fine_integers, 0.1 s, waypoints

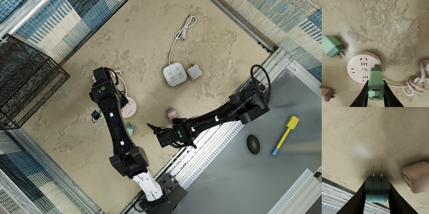R 134 25 14, 0 -2 -100, 70 -71 2, 39. L 421 118 77, 0 2 -100, 100 -6 0, 26. Camera 212 63 1011, 6 -6 -100, -73 -68 0
13414,2468,1426,28871,11831,-84,3895,42108,11751,7679,-22729,-21460,-178,2551

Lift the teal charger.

13409,2450,1428,28925,11808,-54,0,42108,11751,6079,-22700,-21534,-3,0
